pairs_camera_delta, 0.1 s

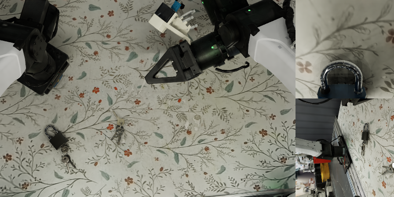R 11 -40 608, -88 41 23, 21 -9 97, 20. L -225 -50 750, -4 18 98, 53 -83 17, 37. Camera 760, 3 -16 -99

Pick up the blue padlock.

R: position x=+0 y=+0 z=+0 rotation rx=-0.1 ry=+0.0 rz=+0.0 grip=+1 | L: position x=-1 y=-1 z=-1 rotation rx=+0.0 ry=-0.2 rz=-1.2 grip=-37
